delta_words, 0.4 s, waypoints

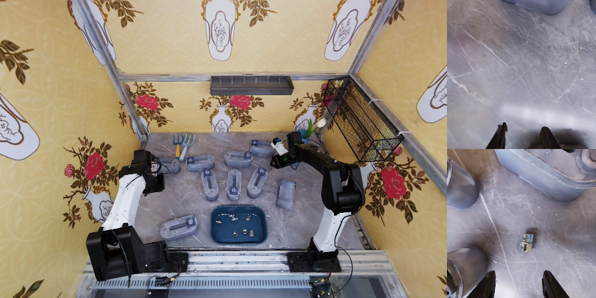R 266 804 579, -31 87 38, 90 13 41, 45. L -305 738 402, -6 95 30, 98 0 18, 33. Camera 886, -1 76 64, 100 1 0

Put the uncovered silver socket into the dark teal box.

R left 5 down 38 away 24 tipaway 2 cw 7 open 1 L right 0
